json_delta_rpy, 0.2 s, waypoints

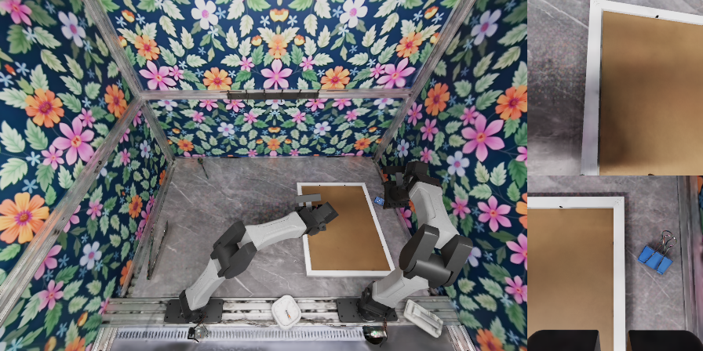R 337 -438 137, 43 -1 -90, -2 -100 0, 0. L 295 -142 68, 63 -16 -76, -2 -98 20, 58. Camera -103 47 903, 63 1 -78, 0 -100 -1

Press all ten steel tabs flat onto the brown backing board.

{"right": {"position": {"x": 6.7, "y": 6.4, "z": 2.8}, "rotation": {"roll": -1.0, "pitch": 0.7, "yaw": 4.1}}, "left": {"position": {"x": 9.2, "y": 21.8, "z": 67.0}, "rotation": {"roll": -1.0, "pitch": -2.4, "yaw": -3.6}, "grip": 0.78}}
